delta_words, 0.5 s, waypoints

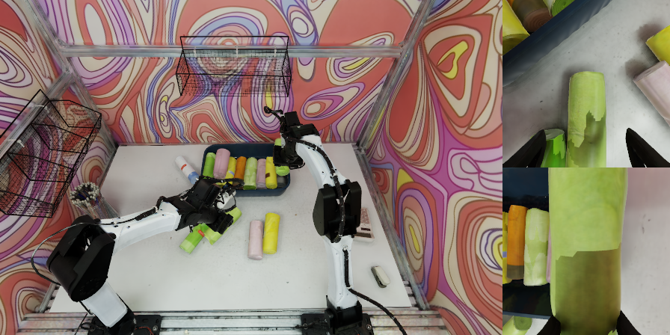R 112 740 625, -14 93 34, 99 15 1, 38. L -104 804 444, 34 85 40, 76 0 -65, 74. Camera 885, 0 77 63, 100 0 0

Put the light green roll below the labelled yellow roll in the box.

R right 2 down 52 away 12 tipnear 2 tipright 1 close 38 L right 14 down 60 away 14 cw 2 tipright 1 open 1
